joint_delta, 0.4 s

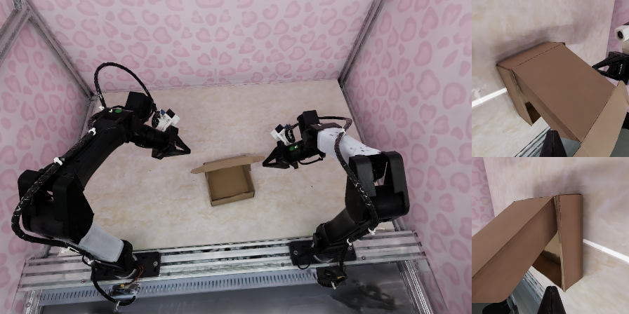R joints 4 90 55 -45 -51 8, 273 -153 112, 3 78 -63, 1 -63 -78, 0. L joints -16 93 75 -56 45 -19, 298 100 183, 0 -73 -68, -5 -68 73, 0. Camera -128 -24 857, 50 -3 -86, -7 -100 0

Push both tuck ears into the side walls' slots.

R563464651312591545500 L472434497416396452500
